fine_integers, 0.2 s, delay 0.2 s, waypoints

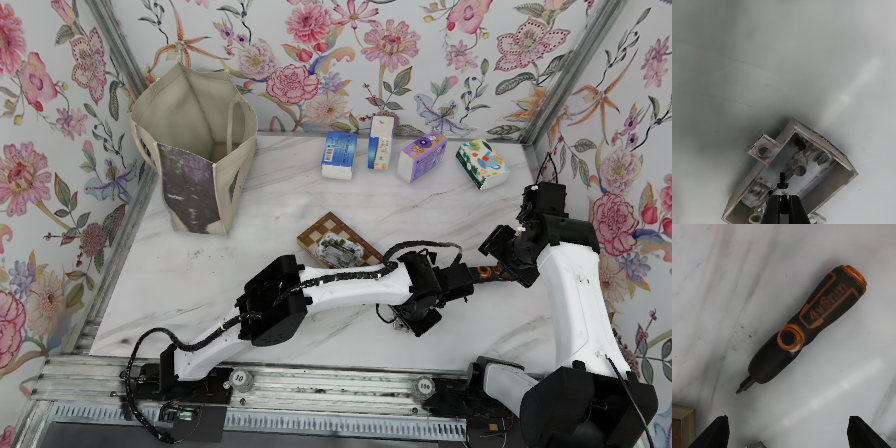R 240 -345 159, 34 -6 -94, -61 -77 -17, 68. L 154 -172 35, 10 -11 -99, -79 -61 -1, 7. Camera -150 -14 859, 55 2 -83, 4 -100 0
24032,-34454,15911,-28530,10356,-5328,6797,15440,-17159,3483,27632,-13531,2190,652

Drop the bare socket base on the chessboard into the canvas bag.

24086,-34535,15894,-28508,10389,-5286,6862,15314,-17383,3199,27413,-13622,2307,1552
